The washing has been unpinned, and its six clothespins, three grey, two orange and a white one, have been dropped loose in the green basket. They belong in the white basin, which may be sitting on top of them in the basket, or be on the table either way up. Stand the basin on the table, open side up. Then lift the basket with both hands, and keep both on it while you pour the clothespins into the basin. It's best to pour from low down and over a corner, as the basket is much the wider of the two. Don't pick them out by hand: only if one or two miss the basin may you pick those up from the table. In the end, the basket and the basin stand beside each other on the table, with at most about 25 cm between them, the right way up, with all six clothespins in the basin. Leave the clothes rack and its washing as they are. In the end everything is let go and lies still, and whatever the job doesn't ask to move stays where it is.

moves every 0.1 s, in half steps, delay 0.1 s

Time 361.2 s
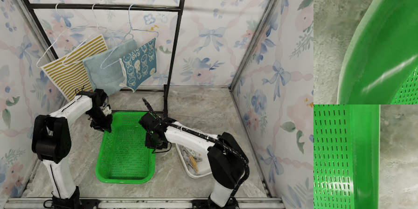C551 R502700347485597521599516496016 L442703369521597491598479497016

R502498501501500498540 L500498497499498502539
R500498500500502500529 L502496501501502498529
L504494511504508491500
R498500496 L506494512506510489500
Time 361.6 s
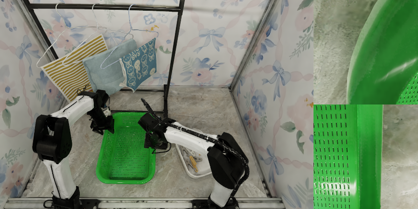C551 R502700348486596523599515498055 L441703367516598488599484502054

R498500496 L508494513507510490500
R498500496 L509494512507508490500
R502476491 L502472514506506492500
R506452485 L495450514505504494500
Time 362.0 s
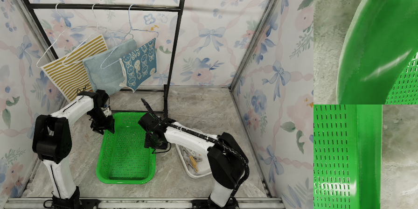C551 R502700348486596523599515498055 L442703367517598488598482500054

R522424474499500502500 L489416512507502498500
R539406465502498501500 L486396502507502498500
R564414455506496499500 L490400480512502497500
R579430452510494497500 L492408464518500496500
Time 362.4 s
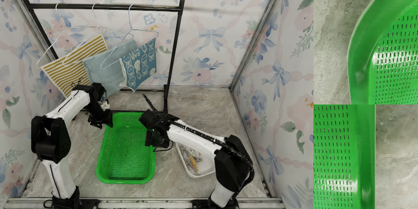C551 R504691346485596524599516498055 L441693371520598494598480497054

R589458455510492493500 L497420455522500497500
R598484454510492487500 L500440480523500492500
R600492460511490486500 L501456508522500491500
R599492465512492487500 L501470531523500490500
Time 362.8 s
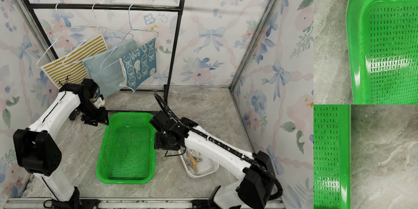C551 R515682339484594529599517502055 L440680366523597505597478494054

R598488466516490489500 L501480531518500493500
R598488464516490489500 L503482522515500494500
R595490464514490488500 L506484515511500496500
R595490464514488488500 L504484511510500497500
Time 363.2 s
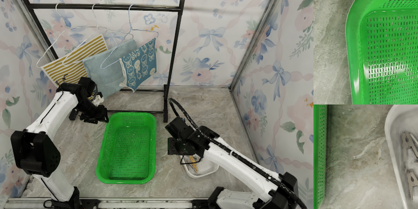C551 R528679334484592536599515506055 L440679368525596509597475493054

R593490463514486485500 L503486510508500499500
R592492462514486485500 L503486510508500499500
R587490461512484484500 L501486508508500499500
R581496463509484484500 L502488507507500498500
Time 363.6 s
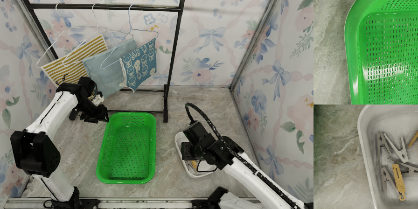C551 R541675329484588544599512511055 L440678369526596511597475493054

R570500467506484485500 L502492504
R556504469505484486500 L500498503
R535510474501486488500
R527512475502486491500
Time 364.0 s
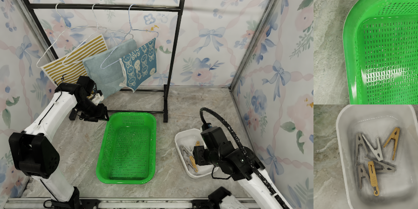C551 R552671326487585551599506514055 L440677370527595513596474492054

R521514478500486493500
R523512480501488496500
R519510482501488496500
R515512484501488496500
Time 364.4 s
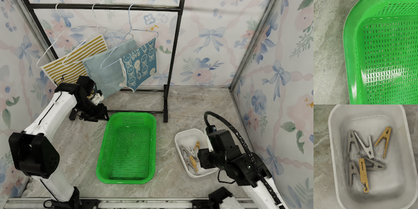C551 R557671324489584552598502517055 L440677370527595513596474492054

R513514482501488496500
R515512484501488498500
R511512486501490498500
R504512488500490500500
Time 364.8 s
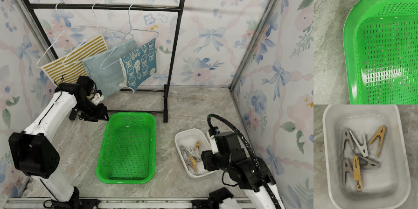C551 R560671323490584554598500519055 L440677370527595513596474492054

R496514489498490499500
R494512491497492500500
R496512492497494500500
R496512492
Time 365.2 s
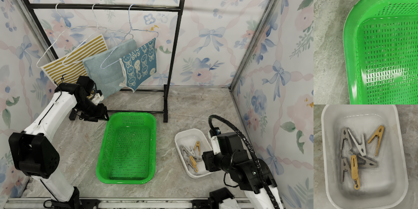C551 R560671322489584554598499521055 L440677370527595513596474492054

R496510492
R498504496
hold
hold
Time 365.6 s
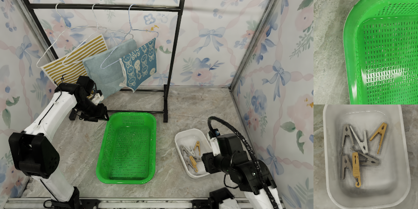C551 R560672321488584553597500523055 L440677370527595513596474492054

hold
hold
hold
hold
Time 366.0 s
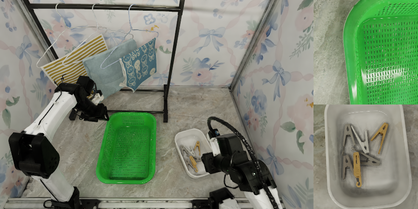C551 R560672321487584552597500523055 L440677370527595513596474492054

hold
hold
hold
hold
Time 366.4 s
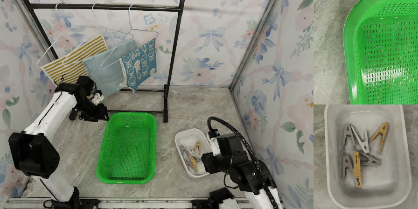C551 R560672321487584552597500523055 L440677370527595513596474492054

hold
hold
hold
hold
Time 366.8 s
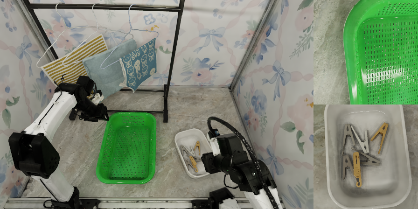C551 R560672321487584552597500523055 L440677370527595513596474492054

done
